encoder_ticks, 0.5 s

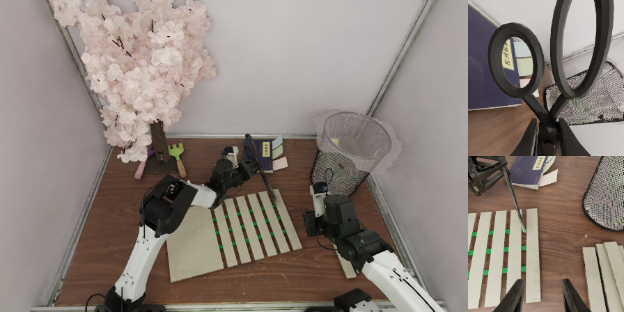R joints 20 49 36 -31 7 7, 262 -230 159, 72 13 -68, 18 -98 0, 38. L joints -33 136 81 48 17 -64, 504 -79 100, 63 -76 -13, -24 -35 91, 22. Camera -148 24 888, 66 -1 -75, 0 -100 2
2274,2601,2463,1696,2133,2127,38,1667,3592,2964,2593,2244,1323,22

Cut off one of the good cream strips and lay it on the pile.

2335,2588,2293,1852,2151,2160,39,1667,3592,2964,2593,2244,1323,0
